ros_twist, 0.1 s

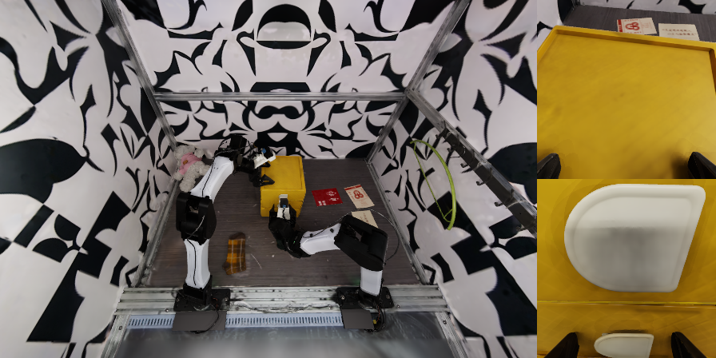R 339 -2 119, 97 -2 -23, -2 -100 2, 64. L 437 53 235, 13 -82 -55, -99 -15 -1, 89. Camera -127 76 894, 63 -2 -78, -1 -100 2

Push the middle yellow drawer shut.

right_twist: {linear: {x: -0.026, y: 0.003, z: 0.000}, angular: {x: -0.02, y: 0.05, z: -0.01}}
right_gripper: {position: 0.066}
left_twist: {linear: {x: 0.000, y: 0.000, z: 0.022}, angular: {x: 0.00, y: 0.00, z: 0.00}}
left_gripper: {position: 0.090}
